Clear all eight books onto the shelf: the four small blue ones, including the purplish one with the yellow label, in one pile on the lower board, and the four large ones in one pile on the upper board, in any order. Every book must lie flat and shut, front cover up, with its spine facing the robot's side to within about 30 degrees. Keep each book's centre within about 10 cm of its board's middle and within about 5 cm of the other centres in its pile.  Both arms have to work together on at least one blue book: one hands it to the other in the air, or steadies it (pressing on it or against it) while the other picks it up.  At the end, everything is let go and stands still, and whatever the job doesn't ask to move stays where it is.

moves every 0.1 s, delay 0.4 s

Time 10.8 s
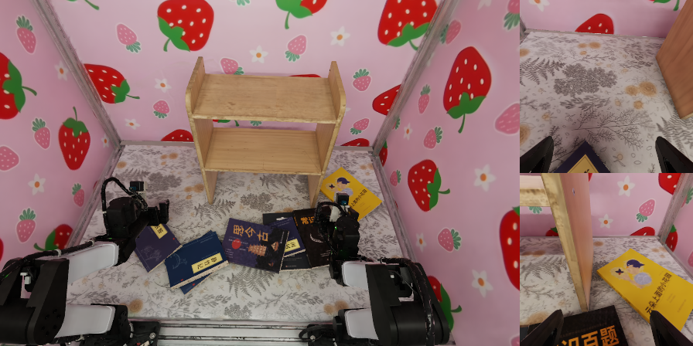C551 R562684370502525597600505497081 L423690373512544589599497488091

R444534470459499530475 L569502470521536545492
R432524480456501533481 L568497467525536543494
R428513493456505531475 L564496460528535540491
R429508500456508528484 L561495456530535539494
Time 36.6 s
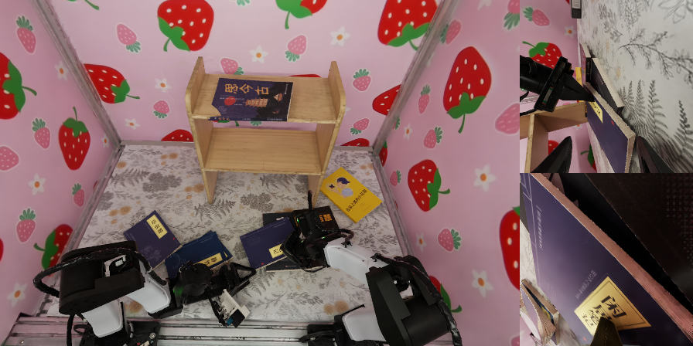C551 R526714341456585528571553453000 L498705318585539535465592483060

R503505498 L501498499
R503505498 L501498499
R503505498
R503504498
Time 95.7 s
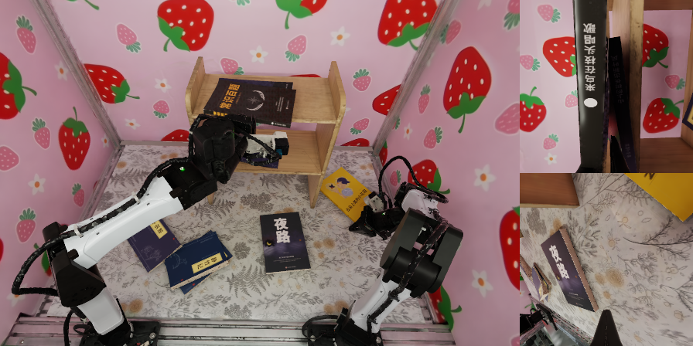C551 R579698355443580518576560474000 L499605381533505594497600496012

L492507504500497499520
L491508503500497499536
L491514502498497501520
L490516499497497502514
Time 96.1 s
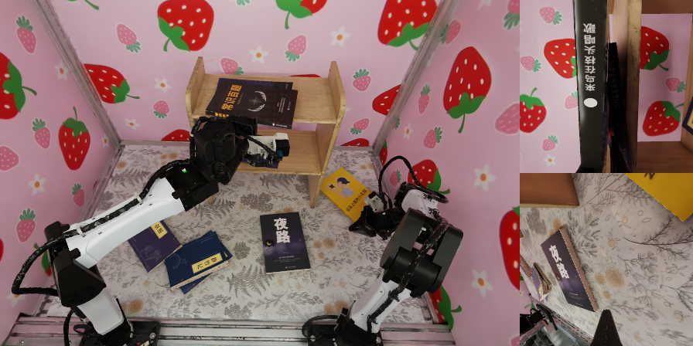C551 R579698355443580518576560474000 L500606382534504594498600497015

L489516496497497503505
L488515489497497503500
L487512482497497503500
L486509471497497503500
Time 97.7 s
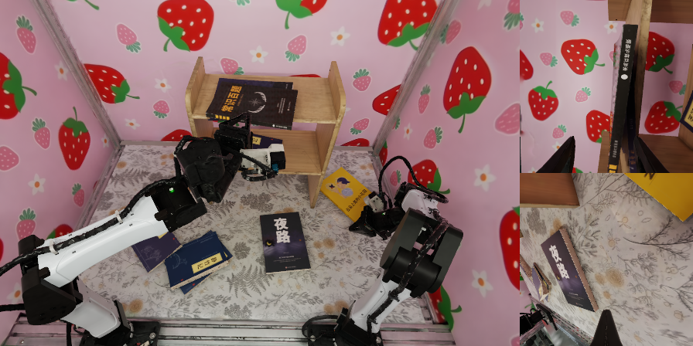C551 R579698355443580518576560474000 L497603369535498594504600501054

L498501499
hold
hold
hold
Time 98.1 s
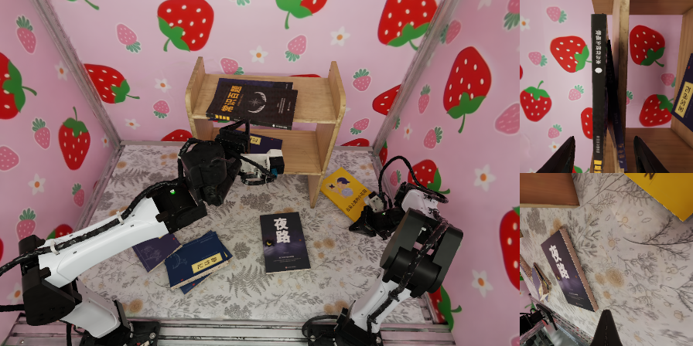C551 R579698355443580518576560474000 L495608369532503595498600497054

hold
R482499500505488498514
R464498499510477495510
R443497495517464493519
R431498489520456492511
R432500483523452493519
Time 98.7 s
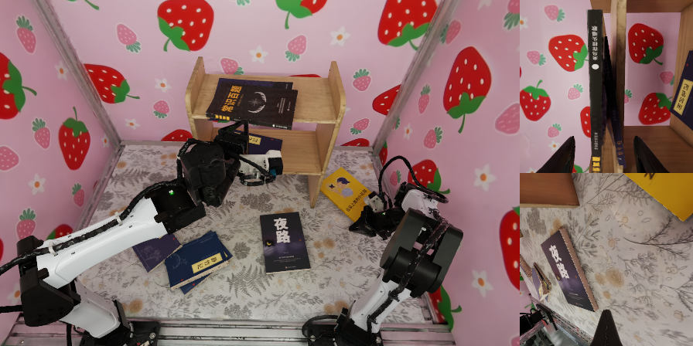C551 R579698355443580518576560475002 L495608369532504595498600497054

R436502481525451493513
R439506483525451495519
R441509487526451496513
R440513496527451497520
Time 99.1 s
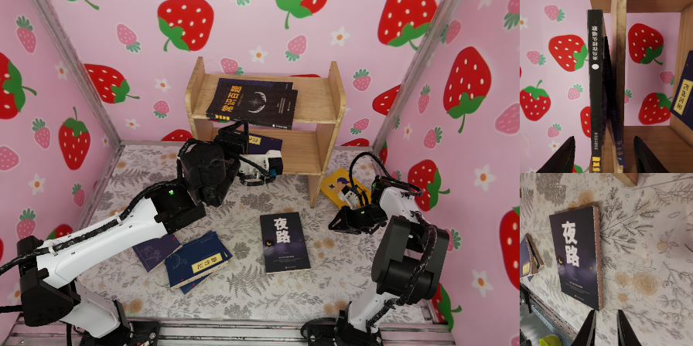C551 R561695353443582510582556513026 L495608369532504595498600497054

R438516502527451498514
R435517502528451500519
R433520501527451501513
R439521500524457502515
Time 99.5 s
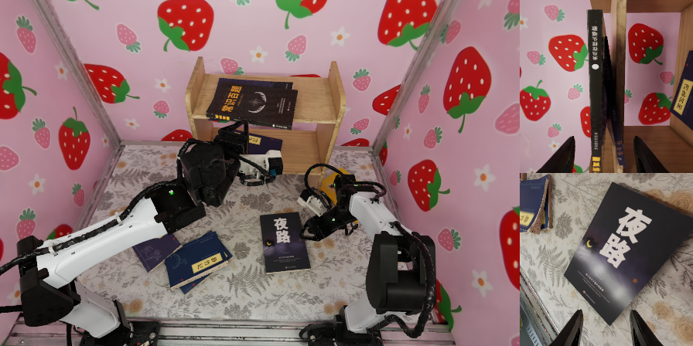C551 R536695348445583500559540570054 L495608369532504595498600497054

R445521500522463503509
R462526502517474503506
R475531503513482502500
R488535504508490501500
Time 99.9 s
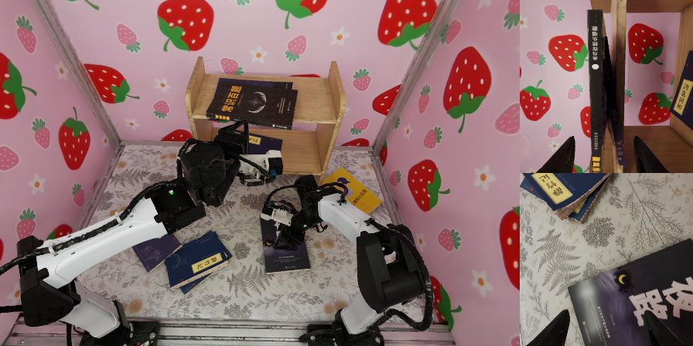C551 R513699345447584492515518597077 L495608369532504595498600497054

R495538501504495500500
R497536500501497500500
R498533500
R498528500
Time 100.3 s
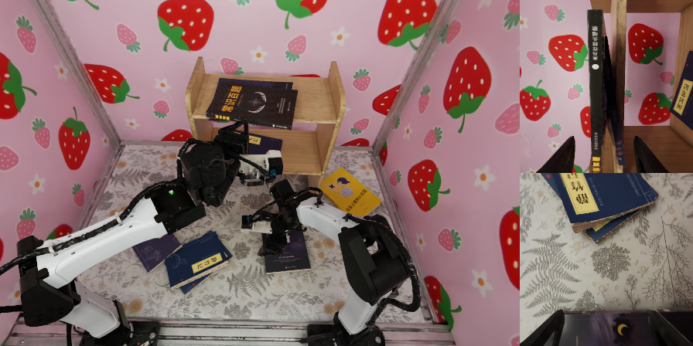C551 R504704345446584492492504600083 L495608369532504595498600497054

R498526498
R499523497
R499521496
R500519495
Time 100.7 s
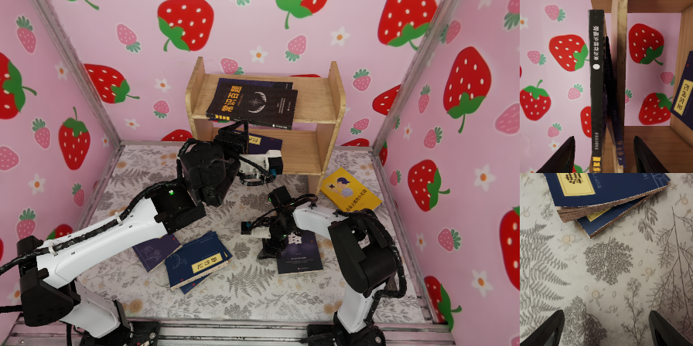C551 R503711345447584493491503600083 L495608369532503595498600497054

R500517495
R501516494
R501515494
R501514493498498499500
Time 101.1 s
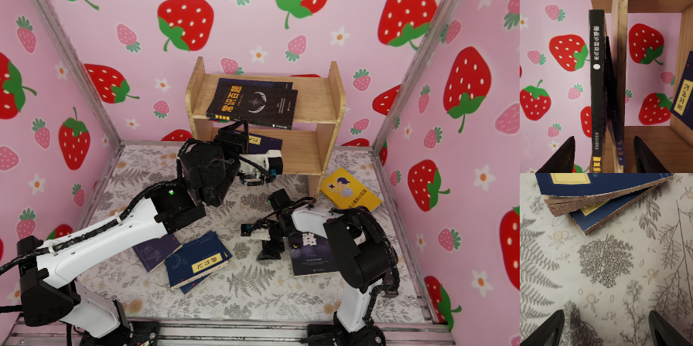C551 R503715346446584494491501600083 L495608369532503595498600497054

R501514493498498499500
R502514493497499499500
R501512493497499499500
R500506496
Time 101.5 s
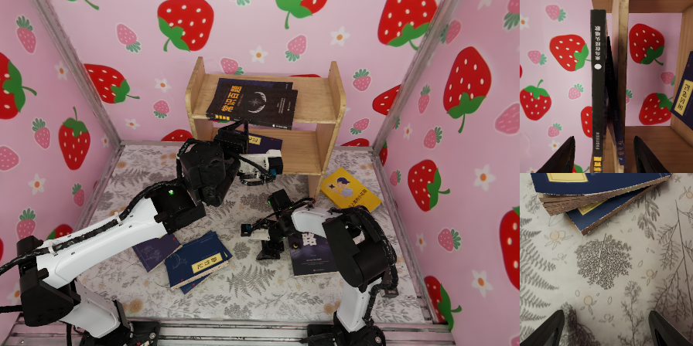C551 R503715346446584494491501600083 L495608369532503595499600497054

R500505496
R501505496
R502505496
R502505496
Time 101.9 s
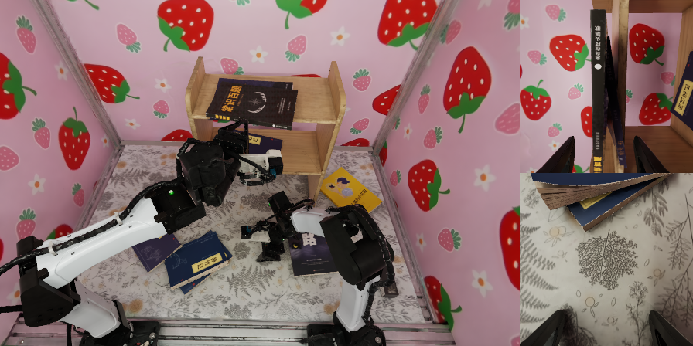C551 R503717346446584493490502599083 L495607369532503595499600497054

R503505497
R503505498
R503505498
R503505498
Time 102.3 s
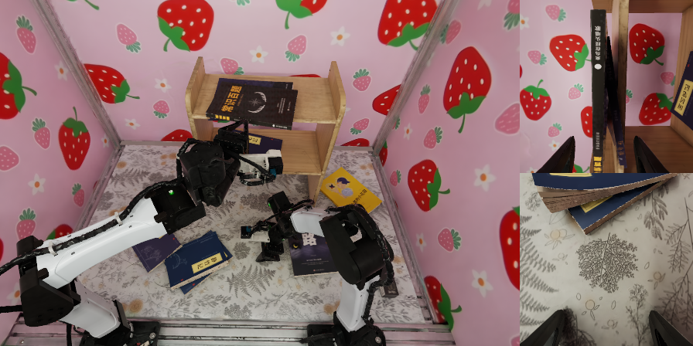C551 R502717346445583493489502599083 L495607369532503595499600497054

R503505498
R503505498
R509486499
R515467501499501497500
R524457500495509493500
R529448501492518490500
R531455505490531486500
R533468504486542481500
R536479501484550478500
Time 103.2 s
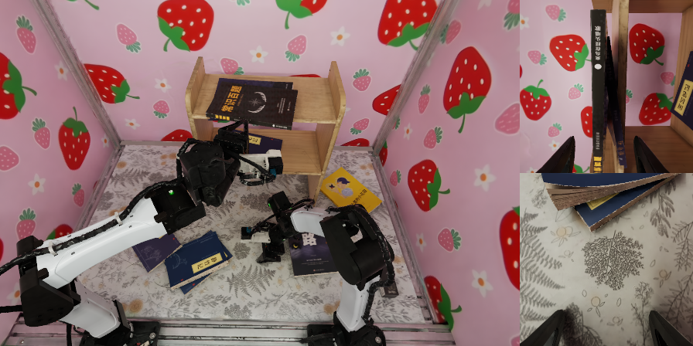C551 R505716343449585489489507599083 L495607369532503595499600497055

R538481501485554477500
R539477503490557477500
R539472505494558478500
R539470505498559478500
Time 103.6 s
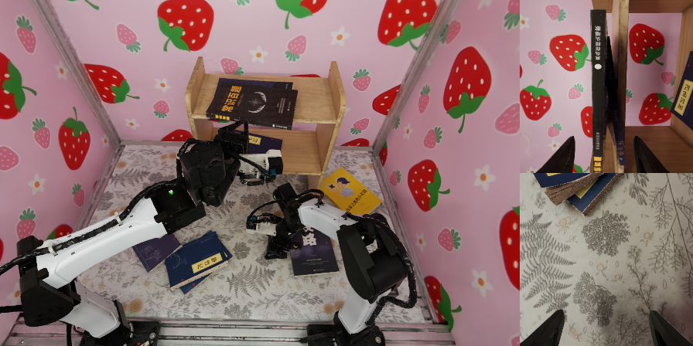C551 R514709343462592491522518596083 L495607369532503595499600497055

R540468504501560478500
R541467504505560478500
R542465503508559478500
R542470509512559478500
